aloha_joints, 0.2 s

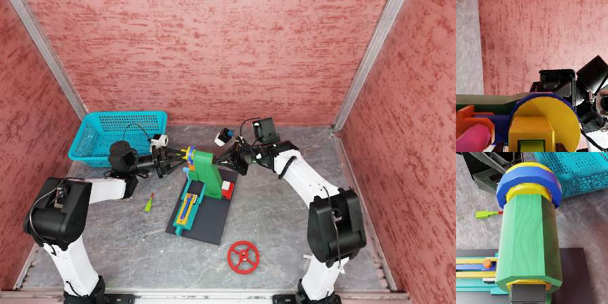R joints 18 101 81 -28 -47 -37, 384 -48 214, 21 83 -51, 97 -24 -1, 10. L joints -9 108 54 56 67 -92, 400 78 207, 23 -97 0, 0 0 100, 32. Camera -123 -66 882, 63 -1 -78, 0 -100 1
[-0.162, 1.885, 0.943, 0.982, 1.167, -1.602, 0.34, 0.316, 1.758, 1.420, -0.487, -0.827, -0.654, 0.10]

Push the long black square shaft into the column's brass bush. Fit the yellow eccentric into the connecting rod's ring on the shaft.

[-0.158, 1.885, 0.944, 0.979, 1.142, -1.601, 0.39, 0.320, 1.761, 1.413, -0.458, -0.834, -0.653, 0.00]
